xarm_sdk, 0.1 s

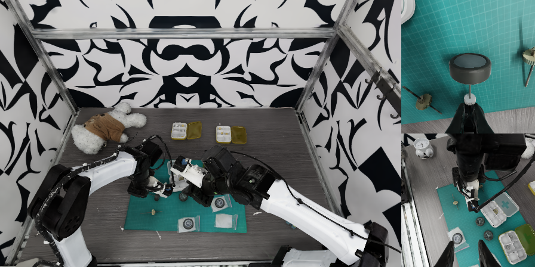R 201 -13 243, 28 64 -72, 92 -39 0, 26. L 285 164 37, 3 9 -100, -96 27 -1, 9. Camera -109 -33 892, 62 -3 -79, -2 -100 2
right.set_servo_cartesian([200.8, -12.8, 242.8, 179.6, -44.2, 67.1])
right.set_gripper_position(248)
left.set_servo_cartesian([285.0, 164.3, 37.4, -179.4, 5.2, -105.9])
left.set_gripper_position(84)

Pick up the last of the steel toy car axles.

right.set_servo_cartesian([200.9, -12.8, 243.1, 179.6, -44.3, 67.2])
right.set_gripper_position(243)
left.set_servo_cartesian([283.7, 163.7, 31.9, -179.5, 5.1, -106.2])
left.set_gripper_position(81)
